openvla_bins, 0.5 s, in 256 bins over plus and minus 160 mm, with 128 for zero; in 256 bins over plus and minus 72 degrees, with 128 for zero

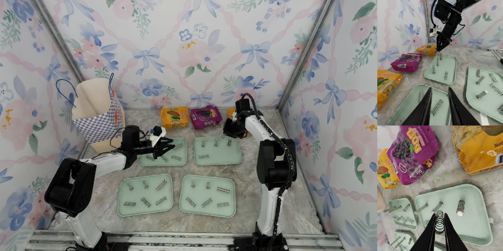R 192 38 975, -29 28 91, 89 44 15, 16. L -79 84 874, 93 -9 37, 32 71 -63, 30. Camera 878, -3 -64 -76

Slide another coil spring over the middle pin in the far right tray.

126 128 128 128 128 128 0 128 128 128 128 128 128 85
